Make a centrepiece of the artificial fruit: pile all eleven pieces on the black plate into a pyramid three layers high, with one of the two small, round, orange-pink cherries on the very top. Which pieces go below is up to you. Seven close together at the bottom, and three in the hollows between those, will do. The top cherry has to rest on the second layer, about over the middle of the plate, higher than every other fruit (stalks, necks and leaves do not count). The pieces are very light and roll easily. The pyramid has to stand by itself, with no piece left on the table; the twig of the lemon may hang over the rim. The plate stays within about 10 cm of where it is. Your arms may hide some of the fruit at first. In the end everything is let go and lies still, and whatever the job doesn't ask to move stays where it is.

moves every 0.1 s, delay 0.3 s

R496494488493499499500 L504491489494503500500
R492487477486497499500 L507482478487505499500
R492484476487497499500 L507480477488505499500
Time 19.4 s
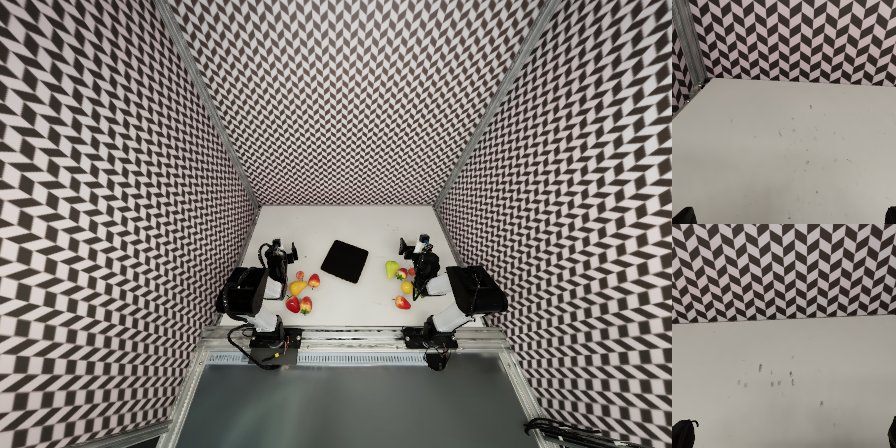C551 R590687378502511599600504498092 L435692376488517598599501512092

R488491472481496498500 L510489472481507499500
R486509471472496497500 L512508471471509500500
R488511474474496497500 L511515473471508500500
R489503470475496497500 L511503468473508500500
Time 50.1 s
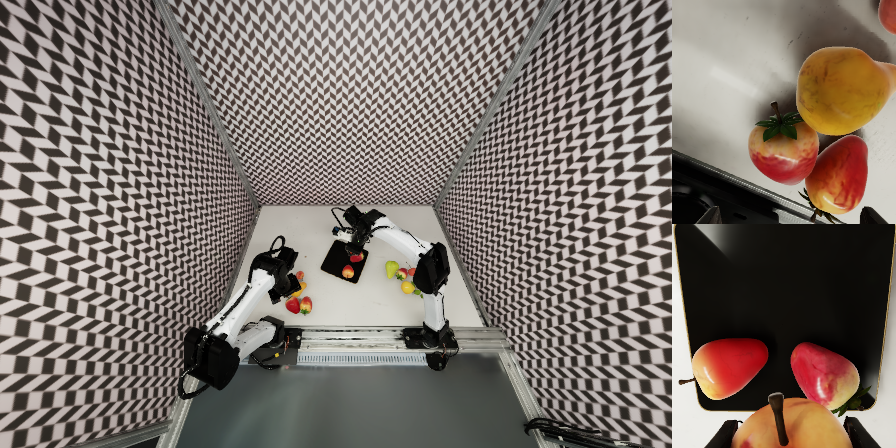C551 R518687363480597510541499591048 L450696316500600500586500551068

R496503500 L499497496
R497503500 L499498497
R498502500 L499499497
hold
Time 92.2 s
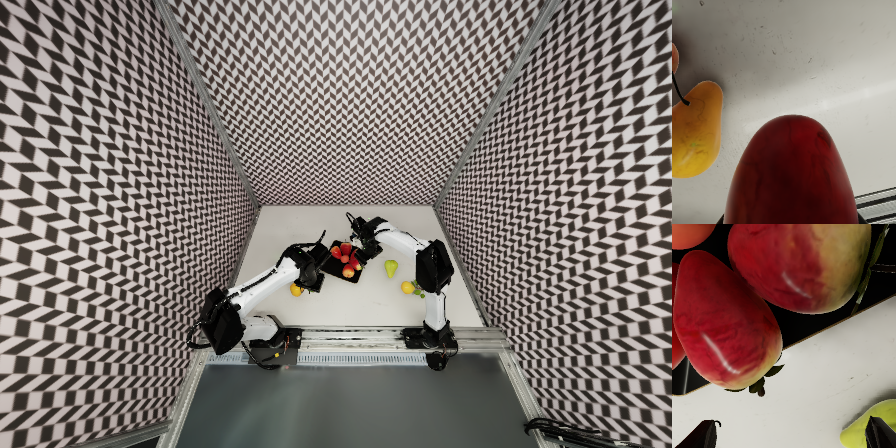C551 R537701356502600496580500560071 L476693324504600505595498468051

R528482500504521502500 L527489538506520495500
R526483500503519502500 L525489536506518495500
R526482502504520502500 L526490539507519495500
R526483502504521502500 L527490539507520495500
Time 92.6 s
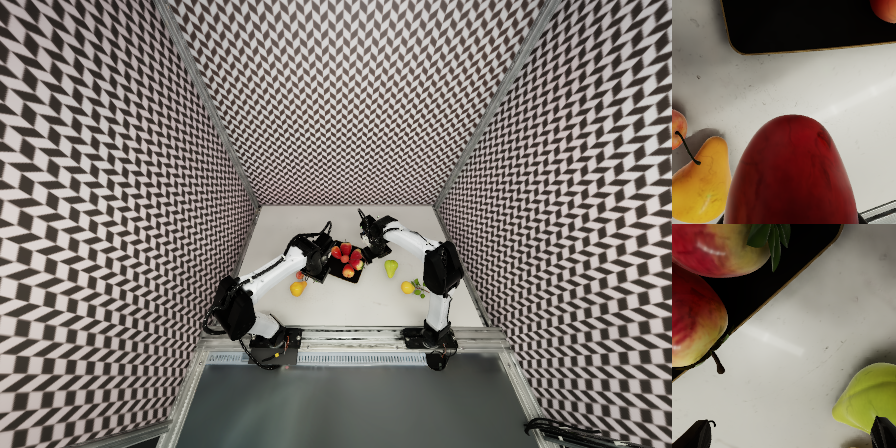C551 R545700355502600496590500543075 L482691334506600507588498452051

R525484500504519502500 L526491536506518495500
R524484501504518502500 L525491536506517495500
R522484502505517502500 L522491532506516495500
R520485501504515502500 L522491531506515495500
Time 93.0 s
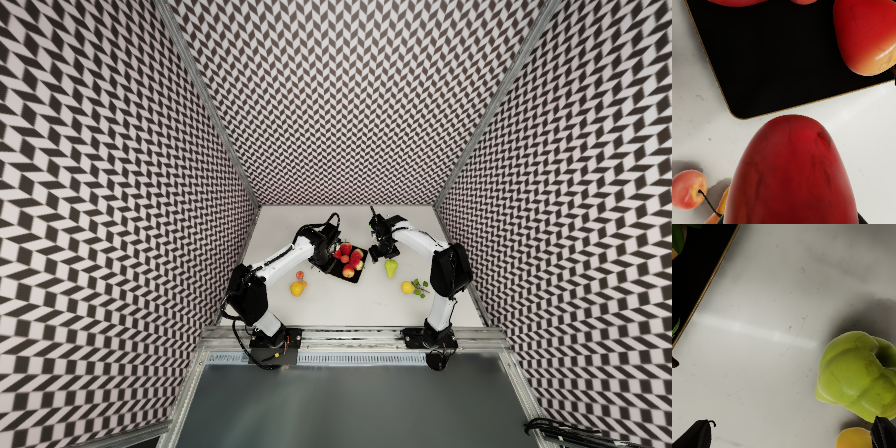C551 R554698355502600495597499525075 L488690345510599510577499437051

R518486501504514502500 L520492527505513495500
R511486501504510502500 L515493520504509496500
R511487501504509502500 L511494513503506496500
R512487501504509502500 L508494508502503496500
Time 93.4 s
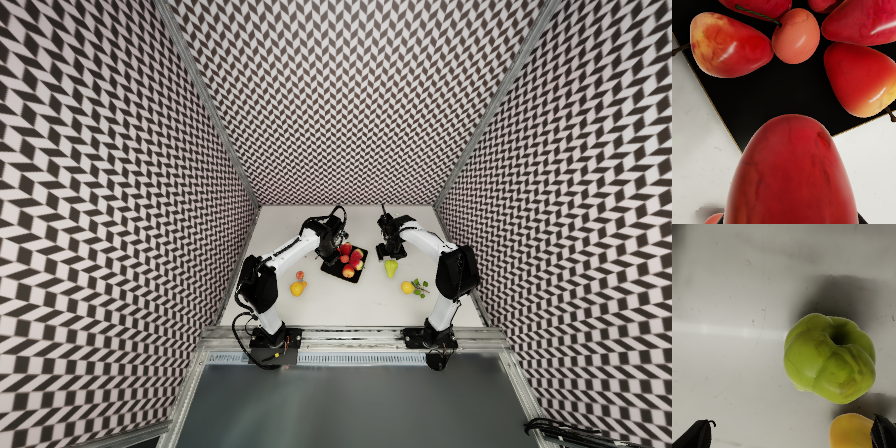C551 R560698355502600495600498509075 L494689353513598513567501426051

R513486501504509502500 L507495507502502496500
R513486501505509502500 L507495507501501496500
R511486501505508502500 L507495507501500496500
R511487501505508502500 L506495507501500496500
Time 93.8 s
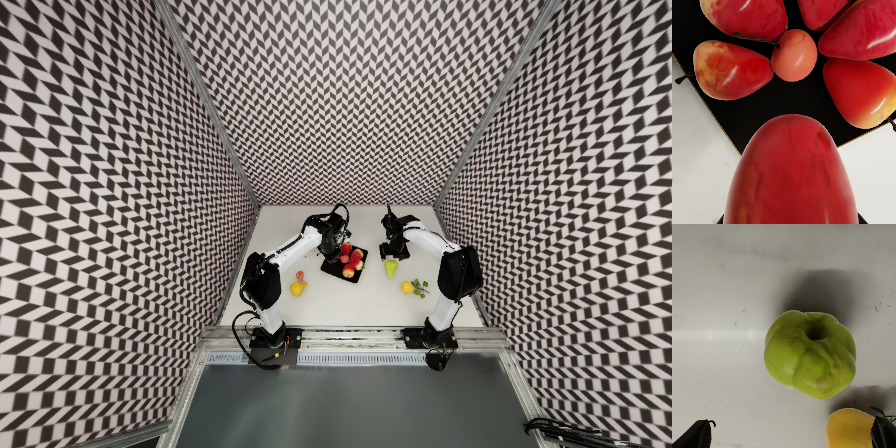C551 R564698355502600495600498500075 L495688356514598513562502422051

R511487502505508502500 L505497504
R508487502504507502500 L503499502
R505487502504504502500
R503487502504503502500
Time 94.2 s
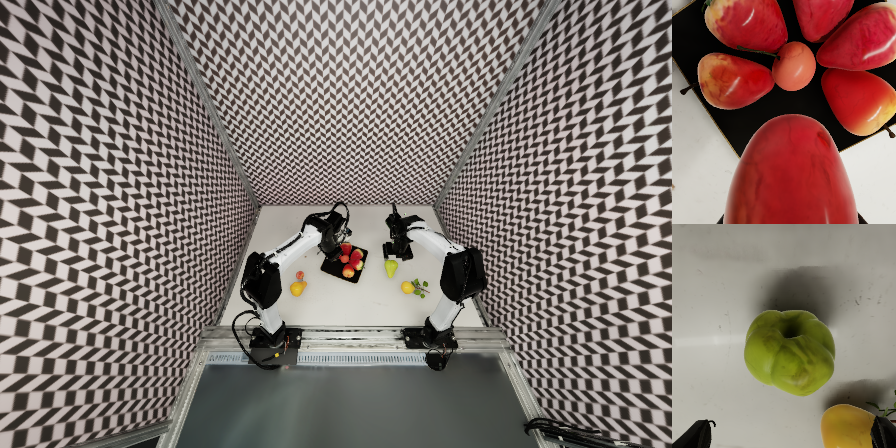C551 R567697355502600495600498493075 L496687357517598514562500422051

R502487501504502502500
R502487501504502502500
R502487501504501502500
R502488501504501501500
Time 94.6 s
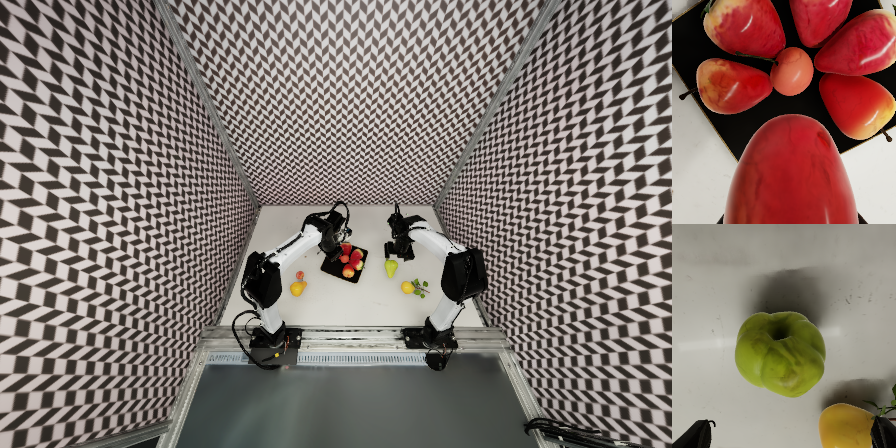C551 R568697355501600495599498489075 L497687357518597514562500421051

R501492501
R500497500
hold
hold
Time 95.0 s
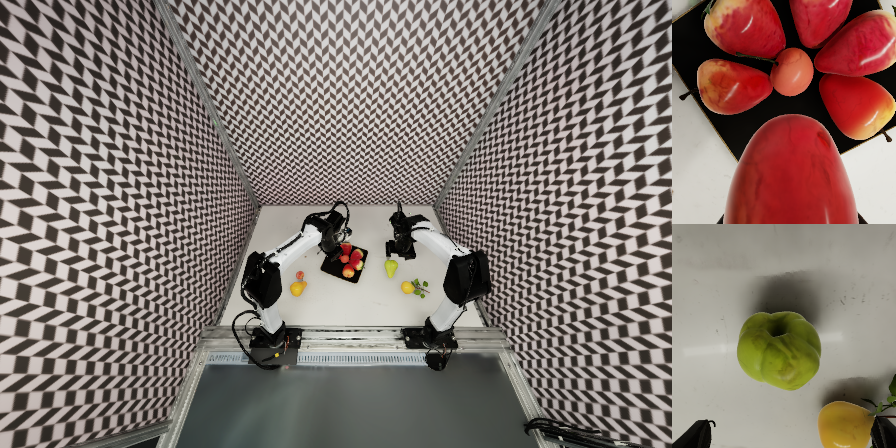C551 R569694355500600499599500488075 L497687357518597514562500421051

hold
L497514497498501504500
L495528494495502508500
R498511501500498500500 L492540491492503511500
R496522502500495500500 L489549488490504514500
R495532503500493500500 L487550485490504515500
R494539503499491500500 L488548485491504515500
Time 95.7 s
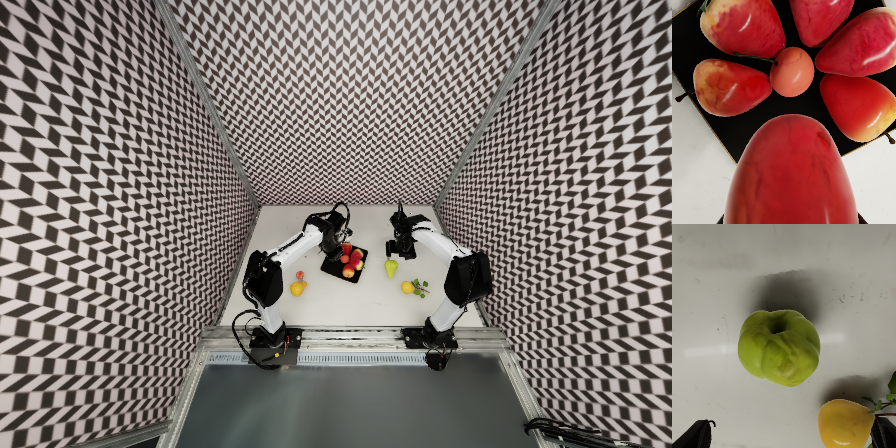C551 R569694355500600499599500488075 L497689358517598513562499421051

R494543505500492500500 L491540487494504511500
R494547505500494500500 L493533490497503507500
R495542504501495501500 L496525494499502504500
R494535505501495501500 L500520497499502503500
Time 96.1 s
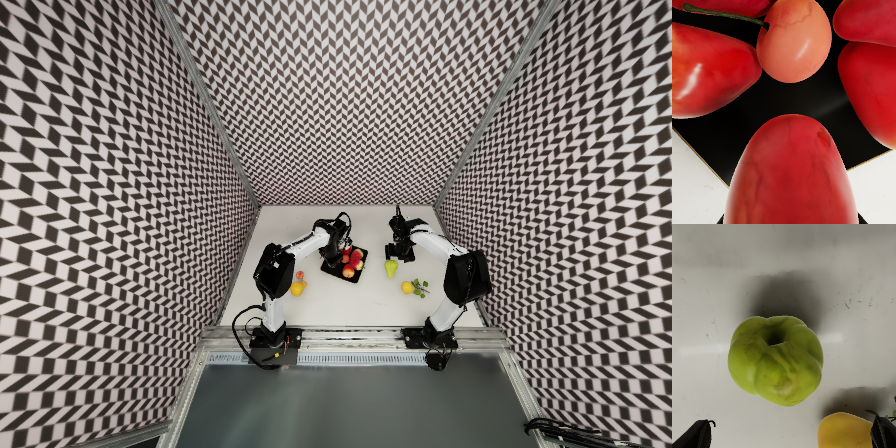C551 R569701354501600498600499490075 L494704355504600501560498420051

R494526505502496501500 L502517499499502503500
R495521504501496500500 L502515498499501503500
R496518502500496500500 L502510497499501503500
R496515500499496500500 L502506497500501503500
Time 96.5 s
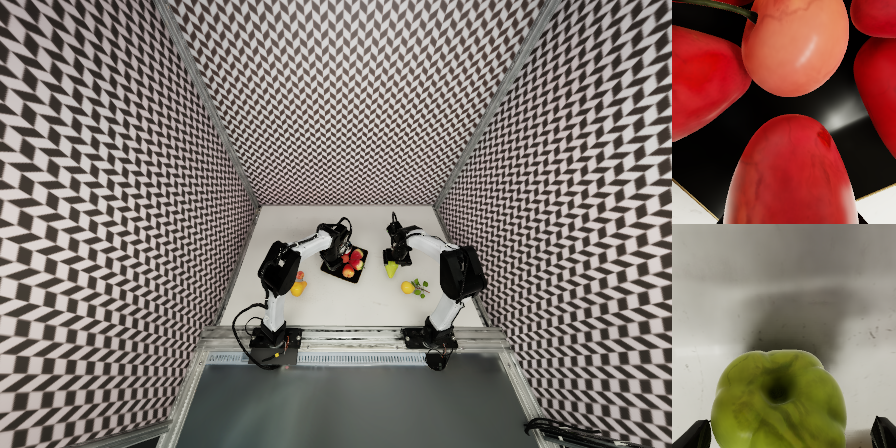C551 R568711355500600498600500492075 L495711355502600500559499419051

R497514498499496499500 L501503496
R498513497498497499500 L500502496
R498512497498497499495 L499502496500501502514
R498511497498497499495 L499502496499501502509
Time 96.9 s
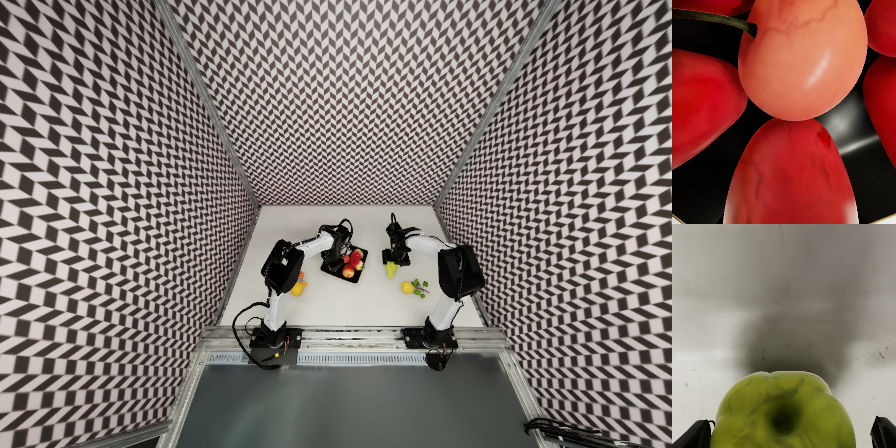C551 R568713356499600500600501492075 L495714356502600500558499419051

R498511497498497499494 L499502496
R498510496498497499494 L498502496
R498506497499497500494 L498501496
R499502499500498500494 L498501497
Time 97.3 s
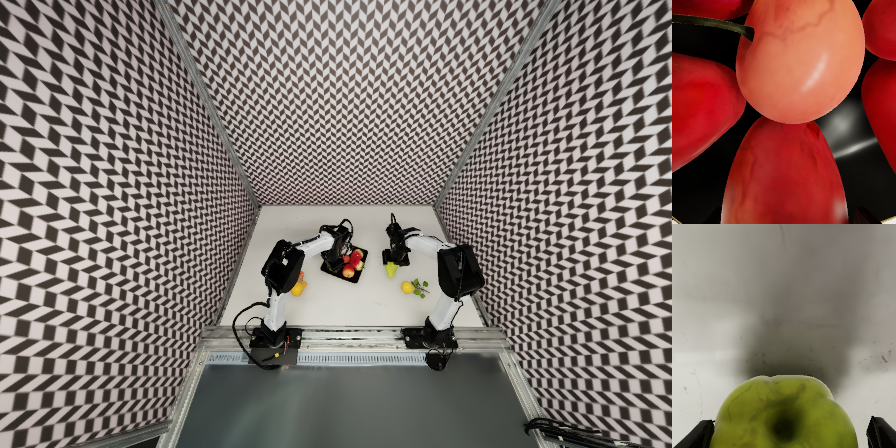C551 R568714356499600500600501493071 L496714356502600500558499419061

R500500501500499500494 L498501497
R500500501500500500495 L498501497
R500500501500500500495 L498501498
R500477501500500500507 L499488498
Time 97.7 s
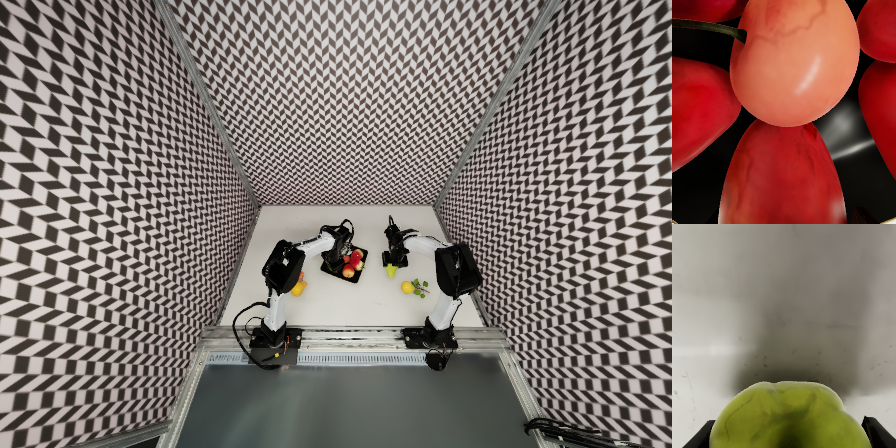C551 R567716355500600498600500495065 L496714356501600501558500418060

R500454501 L499477499
R489437503503501500500 L493458495500500500505
R479428502507502500500 L486444490501500500505
R471440495507503499500 L472450481501500500510
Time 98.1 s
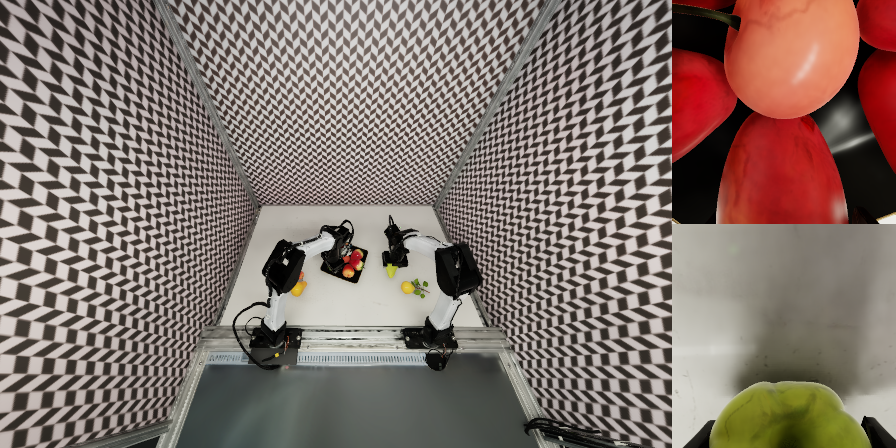C551 R567715355500600498600500496064 L495714355500600499557500418060

R468455492505505499500 L463460477502500499507
R469468492503507498500 L458475473
R481477495502508498500 L464489478
R480479499503508498500 L467493480500501500506
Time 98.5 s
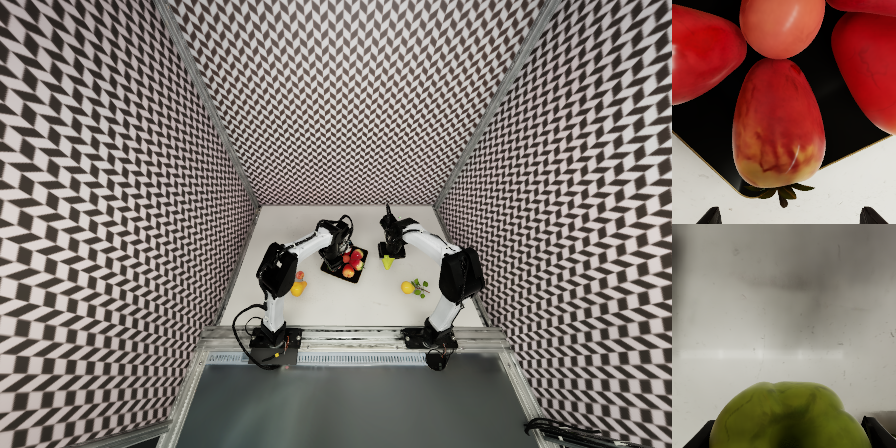C551 R560699358499600504600501499064 L494704353499600499557500418068

R478482500503508498500 L467492481501502499506
R470481501504507498500 L461490477
R476483501503506498500 L471489485503501498500
R476484502504507498500 L471491483502502498500
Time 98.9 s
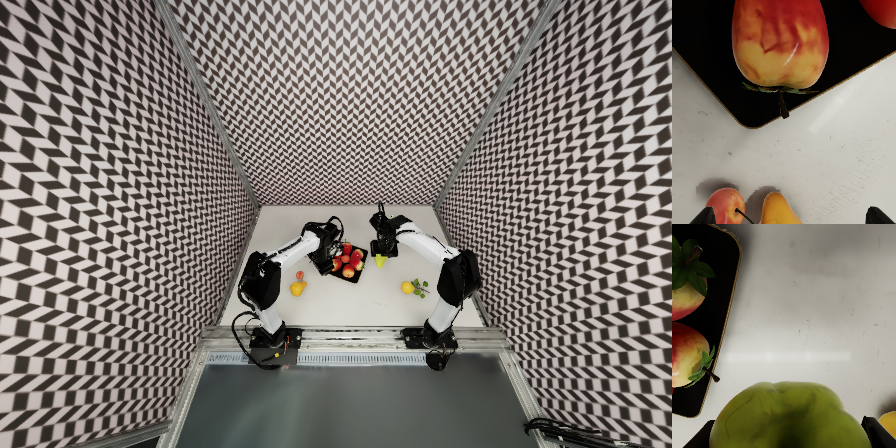C551 R550692356499600507600502497064 L483698346498600498557500418073

R476485502504508498500 L469494480
R469485501505508498500 L461496474
R476487501504506498500 L470494480
R476488502504507498500 L471494480502502499500
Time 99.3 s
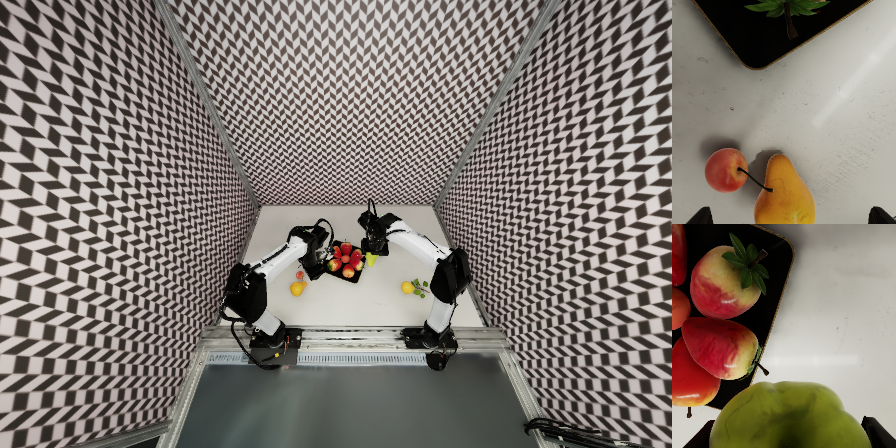C551 R539687357500599510600501496064 L471696340499600499557500418076

R475489503504508498500 L469497479501503499500
R471489503505507498500 L463498475
R476491502505506498500 L470497478
R481491501504506498500 L483498486500503499500
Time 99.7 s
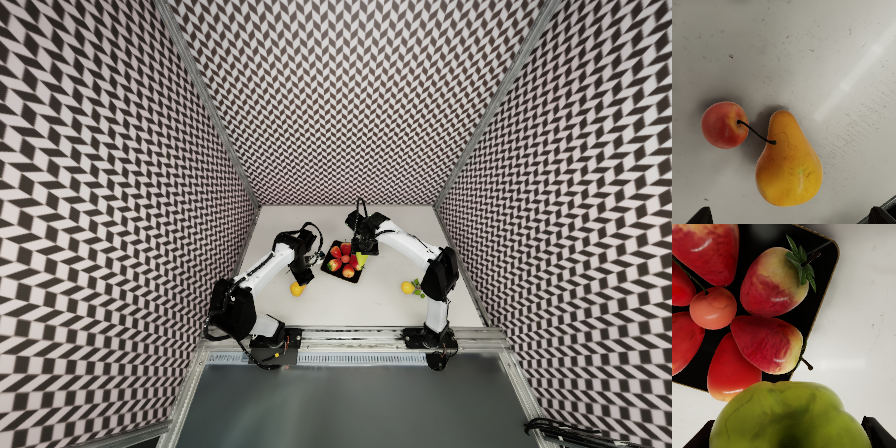C551 R528685357500599514600501494064 L461695334499600500557501418076

R486491503504507498500 L493500491500503499500
R487491504504507498500 L497501495
R489492502504506498500 L498501495
R492493502503505498500 L498501496
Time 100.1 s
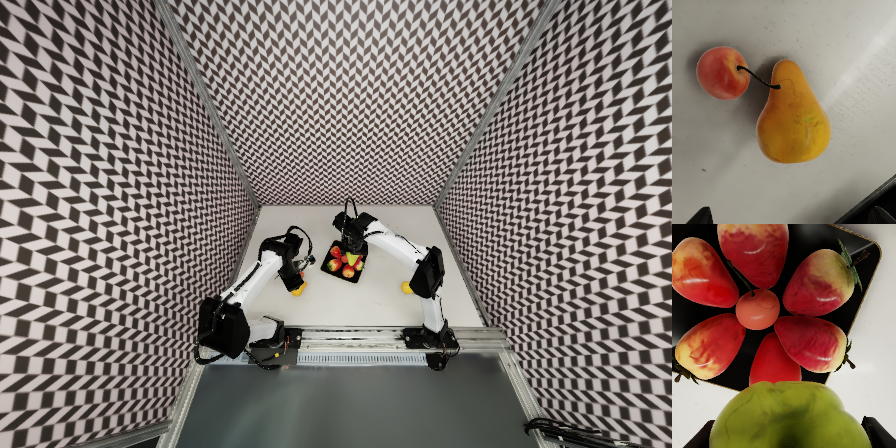C551 R518683357501599517600501493064 L453694329499600500556501417076

R495493502503505498500 L498501495
R496494503503504498500 L498500497
R496494502503504498500 L500499498
R496494502503504498500
